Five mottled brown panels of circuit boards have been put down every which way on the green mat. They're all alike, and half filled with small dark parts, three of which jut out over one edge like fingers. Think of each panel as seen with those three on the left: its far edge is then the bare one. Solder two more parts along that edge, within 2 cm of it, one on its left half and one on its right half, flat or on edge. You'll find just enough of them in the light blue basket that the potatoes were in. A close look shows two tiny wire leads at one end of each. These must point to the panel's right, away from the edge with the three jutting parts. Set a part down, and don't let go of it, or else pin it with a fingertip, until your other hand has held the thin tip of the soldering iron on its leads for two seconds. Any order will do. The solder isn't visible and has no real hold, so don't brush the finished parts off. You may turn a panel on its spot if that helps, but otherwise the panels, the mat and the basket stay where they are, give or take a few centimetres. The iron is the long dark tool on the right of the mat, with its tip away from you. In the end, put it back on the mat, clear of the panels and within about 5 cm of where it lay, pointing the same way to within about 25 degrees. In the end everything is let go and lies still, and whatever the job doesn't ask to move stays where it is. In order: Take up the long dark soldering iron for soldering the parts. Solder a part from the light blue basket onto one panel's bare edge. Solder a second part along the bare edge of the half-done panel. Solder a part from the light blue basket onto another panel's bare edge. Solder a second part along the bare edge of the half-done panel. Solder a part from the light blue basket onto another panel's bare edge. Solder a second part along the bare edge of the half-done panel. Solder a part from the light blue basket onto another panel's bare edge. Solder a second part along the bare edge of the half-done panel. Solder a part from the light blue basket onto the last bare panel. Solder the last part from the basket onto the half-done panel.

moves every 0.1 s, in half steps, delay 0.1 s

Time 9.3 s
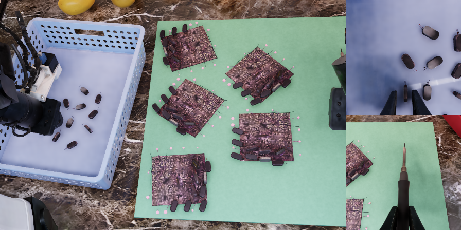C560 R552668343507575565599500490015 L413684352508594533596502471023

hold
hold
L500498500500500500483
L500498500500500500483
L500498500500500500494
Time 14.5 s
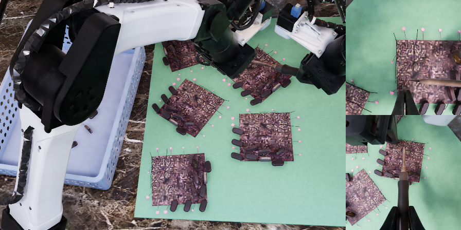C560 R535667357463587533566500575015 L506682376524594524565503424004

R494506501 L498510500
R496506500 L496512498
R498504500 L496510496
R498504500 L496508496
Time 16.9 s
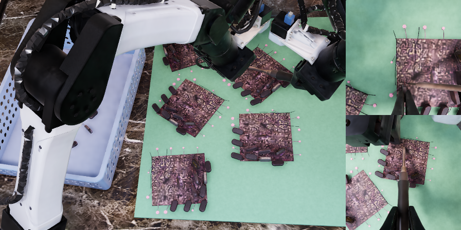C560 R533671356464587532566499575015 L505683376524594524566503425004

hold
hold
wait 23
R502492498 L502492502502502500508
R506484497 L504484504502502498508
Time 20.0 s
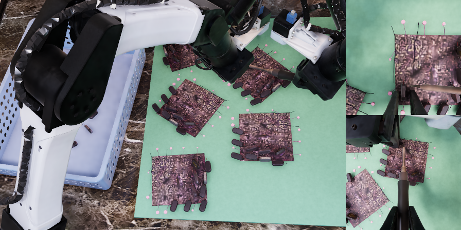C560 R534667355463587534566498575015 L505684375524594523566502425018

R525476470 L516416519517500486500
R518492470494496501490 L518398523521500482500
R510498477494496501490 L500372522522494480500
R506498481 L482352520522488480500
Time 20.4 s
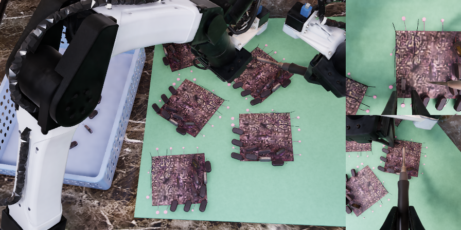C560 R537663353464586536566497575015 L504681374523594523566503425020

R505496488 L437344509519474484500
R505494488 L404344502517464486500
R505494490 L375378493513458489506
R505494490 L365410490513456489506
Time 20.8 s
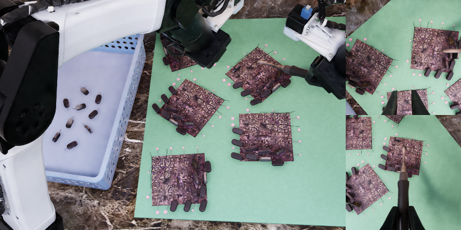C560 R538663352464586535566497575015 L491665373522593530575504433022

R503496492 L360440486511456491500
R499498494 L364454488513456491500
R500500496 L369456491515458491500
L369458495519458488500
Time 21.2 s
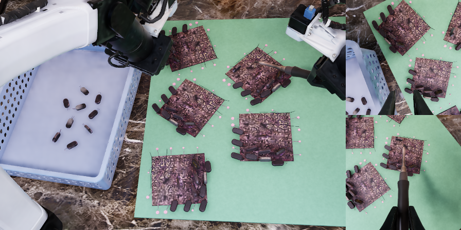C560 R538662351463586534565498576015 L465662367513594532588504453026

L373486499519460490500
L376518501519460490500
L407548510521468492500
L434560522525476492500
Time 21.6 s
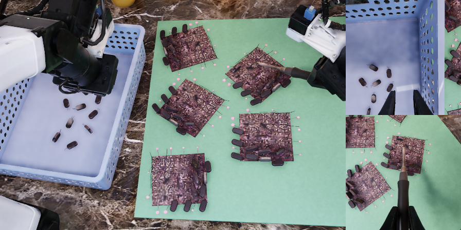C560 R538662351463586534565498576015 L440668359504595531597504477026

L476542542531490491500
L499524560533498491500
L512498571534502493500
L516480569534502493500
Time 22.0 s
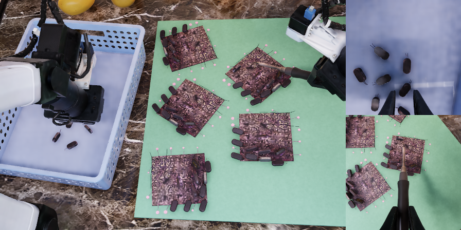C560 R538662351463586534565498576015 L432683355501595530599504486026

L515466561532502493500
L515464553528504494500
L514466547524504494500
L514466543522504494500
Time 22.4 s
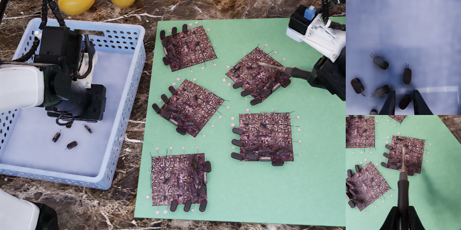C560 R538662351463586534565498576015 L432684358502594535599504486026

L512466541520504494500
L511468539520504496500
L511468537518502496500
L509472531516502497500
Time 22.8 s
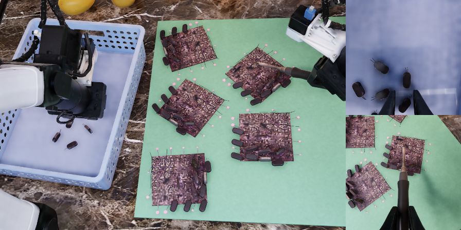C560 R538662351463586534565498576015 L432683359502593538599503486026

L508474525512502497500
L506480518508502497500
L505488510
L502496502
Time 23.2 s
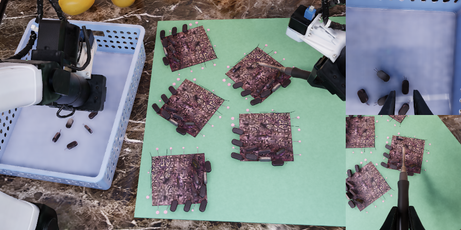C560 R538662351463586534565498576015 L433680363504590543599503485026

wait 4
L500502496
L500502496
L498502496
hold
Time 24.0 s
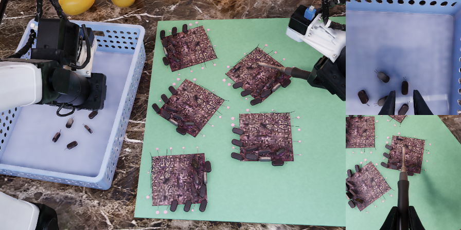C560 R538662351463586534565498576015 L433680363504590543599503485026

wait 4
L502506502
L502510504
L502520504
L500528504
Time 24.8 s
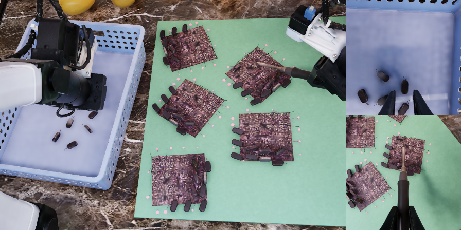C560 R538662351463586534565498576015 L433680363504590543599503485026

L500530502
L500528496
L499524492
L499524490
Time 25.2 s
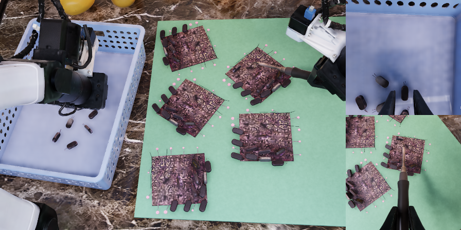C560 R538662351463586534565498576015 L434681365504590544599503485026

L499524488
L499524488
L497520488
L498510496
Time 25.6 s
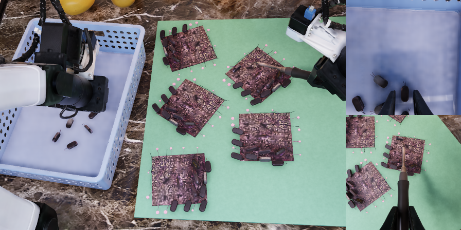C560 R538662351463586534565498576015 L434683364504590543599503485026

hold
hold
hold
hold
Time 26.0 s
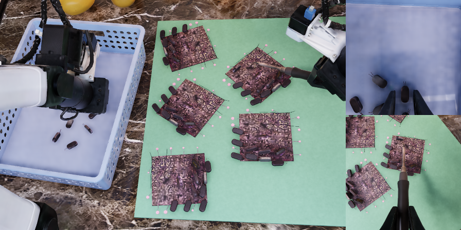C560 R538662351463586534565498576015 L434684363504590543599503485026

hold
L500500498500498500482
L500500498500498500482
L500500498500498500491
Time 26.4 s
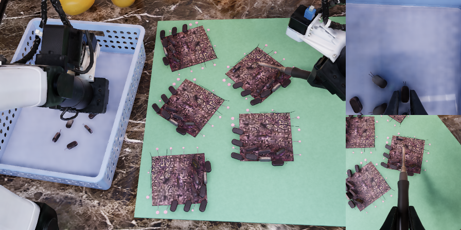C560 R538662351463586534565498576015 L434684363504590543599503485013

hold
hold
hold
L500490500
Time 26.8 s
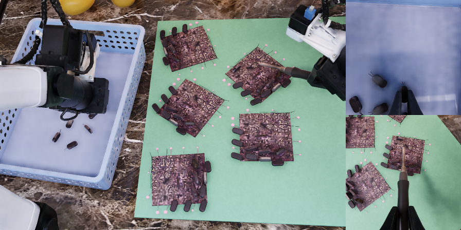C560 R538662351463586534565498576015 L434684363504590543599502485009

L500482500
L502444500
L502406502
L527370514502504500500
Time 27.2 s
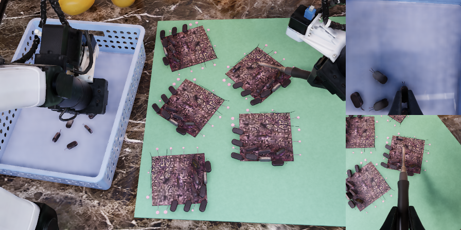C560 R538662351463586534565498576015 L433681362504591542599502486009

L548358516502506500500
L589398512492516503500
L613438506486522505500
R502500504 L633478511483530508500
